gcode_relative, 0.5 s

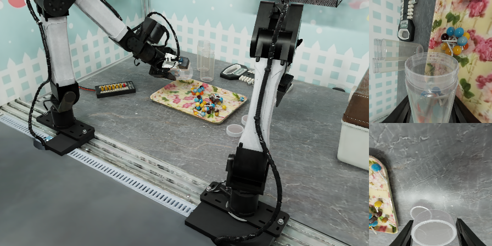R 409 -185 77, 1 12 -99, 4 -99 -12, 55. L 396 169 86, 73 -20 -66, -69 -15 -71, 52. Camera -550 -517 629, 69 47 -55, 56 -83 0

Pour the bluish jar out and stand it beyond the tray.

T1 G91 G1 X0.7 Y-6.1 Z-29.5 A-1.5 B0.1 C0.1 S39.8
T2 G91 G1 X-1.1 Y14.0 Z-4.7 A3.1 B0.5 C-0.6 S40.1
